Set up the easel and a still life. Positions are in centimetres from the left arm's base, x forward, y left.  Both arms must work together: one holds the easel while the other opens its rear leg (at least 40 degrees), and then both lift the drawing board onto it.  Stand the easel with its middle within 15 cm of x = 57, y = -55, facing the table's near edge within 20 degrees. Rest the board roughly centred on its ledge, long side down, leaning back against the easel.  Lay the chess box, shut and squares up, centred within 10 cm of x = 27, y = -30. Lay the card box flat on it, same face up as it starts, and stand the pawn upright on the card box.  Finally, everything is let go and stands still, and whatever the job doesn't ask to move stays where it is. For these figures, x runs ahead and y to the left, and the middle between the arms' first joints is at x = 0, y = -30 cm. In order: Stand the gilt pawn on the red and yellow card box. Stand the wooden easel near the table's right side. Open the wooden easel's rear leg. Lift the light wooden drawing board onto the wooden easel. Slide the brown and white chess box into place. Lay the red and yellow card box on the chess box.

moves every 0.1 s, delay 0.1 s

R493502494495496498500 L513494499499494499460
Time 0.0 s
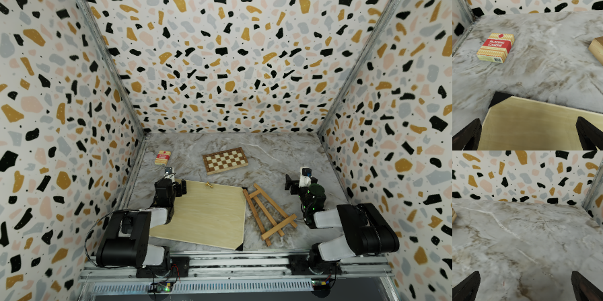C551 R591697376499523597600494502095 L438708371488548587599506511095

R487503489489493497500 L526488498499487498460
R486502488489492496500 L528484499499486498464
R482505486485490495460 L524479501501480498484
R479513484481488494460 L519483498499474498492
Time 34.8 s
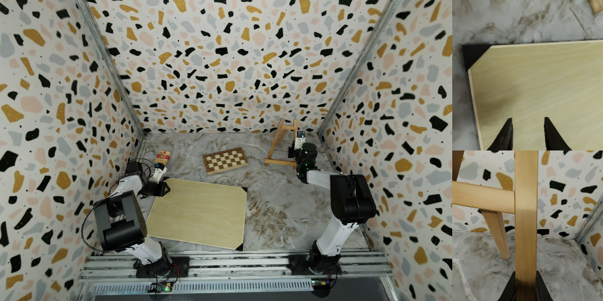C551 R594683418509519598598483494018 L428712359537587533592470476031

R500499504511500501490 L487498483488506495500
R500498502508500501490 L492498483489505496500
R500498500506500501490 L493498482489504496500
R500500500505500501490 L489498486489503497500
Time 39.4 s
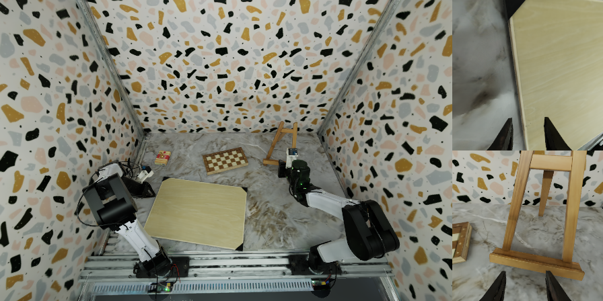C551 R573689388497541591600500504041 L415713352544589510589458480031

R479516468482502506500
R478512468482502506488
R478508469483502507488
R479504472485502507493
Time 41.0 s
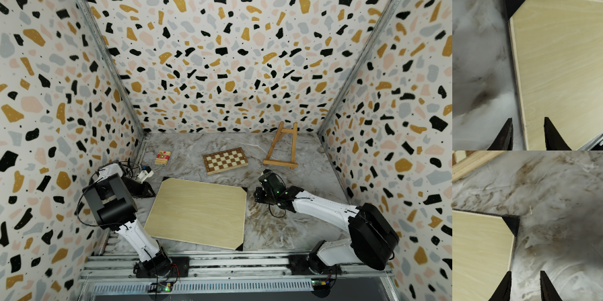C551 R539709351472585544595531501030 L415713352544589510589458480031

R481503478488500505500
R485501482490500504500
R487500484491500504500
R486499485492499503500
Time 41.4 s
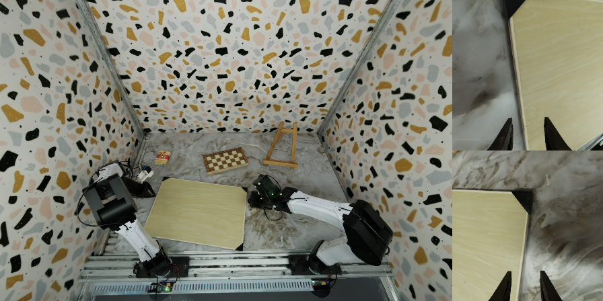C551 R534711345467588534593536498030 L415713352544589510589458480031

R487499486492499503500
R489498488494499502500
R491497490495499502500
R492497491495499501500
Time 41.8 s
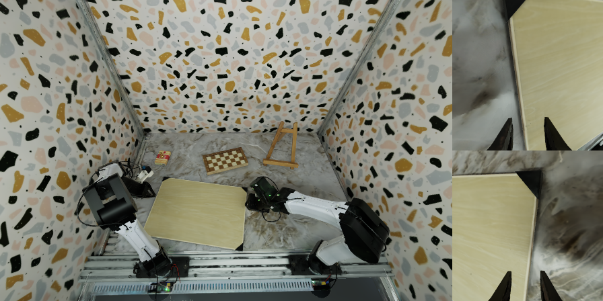C551 R530713342464589528592539496030 L415713352544589510589458480031

R492497492496499501500
R492497492496499501500
R493496492497499501500
R495495495
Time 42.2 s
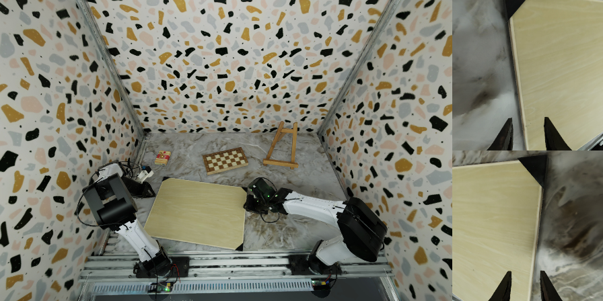C551 R528714340462589524592540495030 L415713352544589510589458480031

R497495497
R498495498
R498495499
R498495499
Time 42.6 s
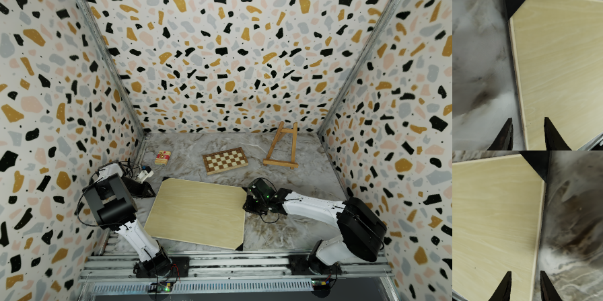C551 R528714339462589523591541494030 L415713352544589510589458480031

R499495499
R500497499
R501499499
hold
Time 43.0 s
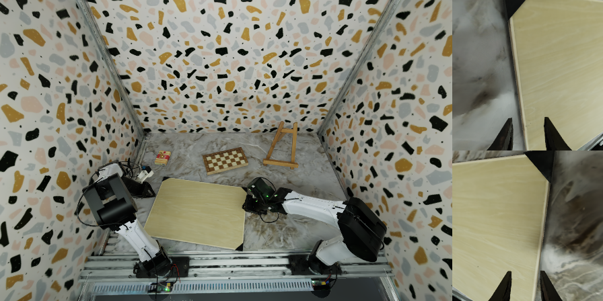C551 R528713339462590523591540495030 L415713352544589510589458480031

hold
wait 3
R500503496496500501500 L501504496496500500500
R499507491492500501500 L502508491492500501500
R499511487489500502500 L503511487488500502500
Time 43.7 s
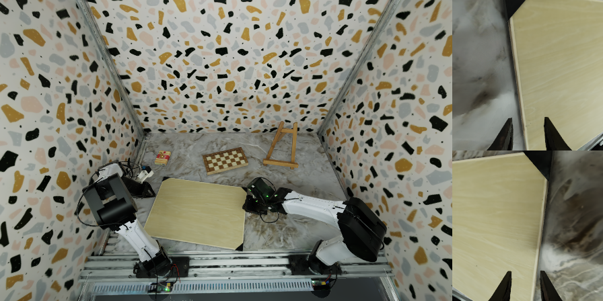C551 R527713338462590521591540494030 L415713352544589510589459480031

R500514484487500502500 L504514483484500502500
R501516484486501501500 L506516483484500501500
R502517485487501501500 L505518484485499500500
R503515488489501500500 L503515487488499500500
